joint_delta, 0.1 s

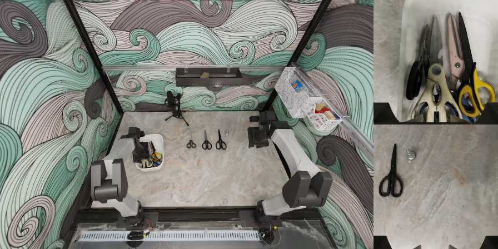R joints -2 88 80 -59 -1 -2, 317 -314 157, 40 0 -92, 0 -100 0, 41. L joints 5 93 62 -44 4 -9, 292 308 47, 25 -6 -97, 21 -97 11, 42. Camera -124 62 878, 65 -1 -76, -1 -100 0

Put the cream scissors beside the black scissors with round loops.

R500500500500500500499 L499515499508500504501
